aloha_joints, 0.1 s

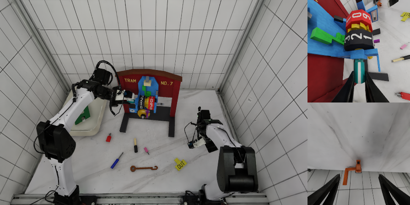R joints -1 88 54 -46 25 -107, 283 -382 65, 15 -43 -89, 97 24 5, 86. L joints -17 115 114 -56 36 80, 443 71 228, 24 -69 -68, -89 12 -44, 22. Camera -120 -62 880, 64 0 -76, 0 -100 0
[-0.294, 2.007, 1.990, -0.984, 0.631, 1.388, 0.23, -0.018, 1.531, 0.935, -0.799, 0.431, -1.862, 0.93]

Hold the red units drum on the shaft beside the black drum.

[-0.287, 2.008, 1.995, -0.996, 0.631, 1.380, 0.00, -0.018, 1.531, 0.935, -0.799, 0.431, -1.862, 0.93]
